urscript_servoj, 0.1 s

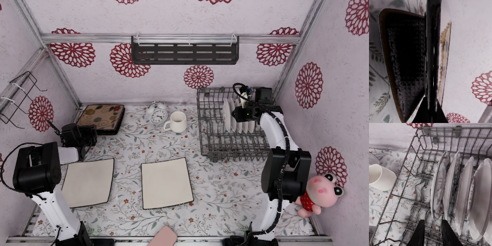R joints -7 110 95 -36 -23 -10, 509 -296 197, 62 32 -71, 28 -94 -19, 24. L joints 14 117 56 34 14 -83, 516 394 81, 91 -3 -42, 42 0 91, 8. Camera -112 -56 896, 63 0 -78, 0 -100 0
servoj([-0.1227, 1.9233, 1.6532, -0.6296, -0.4071, -0.1759]) # right
rq_move(190) # right
servoj([0.2500, 2.0339, 0.9725, 0.5960, 0.2499, -1.4563]) # left
rq_move(234) # left

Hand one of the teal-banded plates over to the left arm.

servoj([-0.1254, 1.9180, 1.6388, -0.6237, -0.4143, -0.1774]) # right
rq_move(192) # right
servoj([0.2506, 2.0305, 0.9724, 0.6163, 0.2591, -1.4524]) # left
rq_move(255) # left
